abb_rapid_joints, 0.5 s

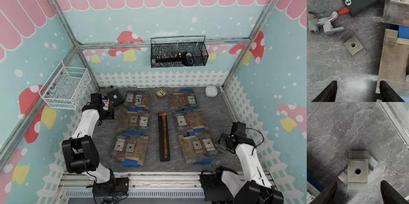R joints -20 55 33 -44 7 14, 193 -400 83, 31 -26 -91, -60 -80 2, 67. L joints 8 94 74 -46 4 8, 386 352 139, 41 0 -91, 1 -100 0, 67. Camera -94 45 906, 61 0 -80, -3 -100 -2
T_ROB_R: MoveAbsJ [-20.4,55.3,32.7,-44.4,6.9,14.3], vmax, fine, tool0;
T_ROB_R: g_MoveTo 66.7;
T_ROB_L: MoveAbsJ [8.0,94.0,74.4,-46.4,3.8,7.8], vmax, fine, tool0;
T_ROB_L: g_MoveTo 66.7;

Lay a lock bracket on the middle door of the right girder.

T_ROB_R: MoveAbsJ [-21.3,56.2,32.6,-42.9,6.4,14.6], vmax, fine, tool0;
T_ROB_L: g_MoveTo 66.9;
